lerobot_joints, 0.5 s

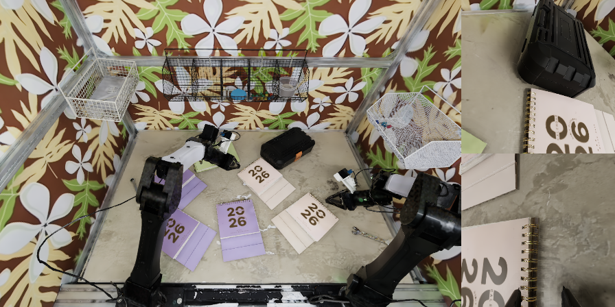R joints -29 114 64 -48 -48 -59, 327 -339 34, 27 69 -67, 52 -69 -50, 33. L joints -18 135 105 -33 40 12, 479 40 61, 12 -71 -69, -68 -57 47, 34. Camera -45 62 795, 63 0 -78, 0 -100 0
{"right_j1.pos": -29.2, "right_j2.pos": 113.9, "right_j3.pos": 63.9, "right_j4.pos": -47.8, "right_j5.pos": -48.1, "right_j6.pos": -59.3, "right_grip.pos": 34, "left_j1.pos": -17.5, "left_j2.pos": 135.1, "left_j3.pos": 105.2, "left_j4.pos": -33.3, "left_j5.pos": 39.9, "left_j6.pos": 11.9, "left_grip.pos": 35}

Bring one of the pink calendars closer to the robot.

{"right_j1.pos": -29.2, "right_j2.pos": 114.1, "right_j3.pos": 63.4, "right_j4.pos": -48.0, "right_j5.pos": -48.1, "right_j6.pos": -59.5, "right_grip.pos": 35, "left_j1.pos": -17.5, "left_j2.pos": 135.1, "left_j3.pos": 105.2, "left_j4.pos": -33.3, "left_j5.pos": 39.9, "left_j6.pos": 11.9, "left_grip.pos": 35}
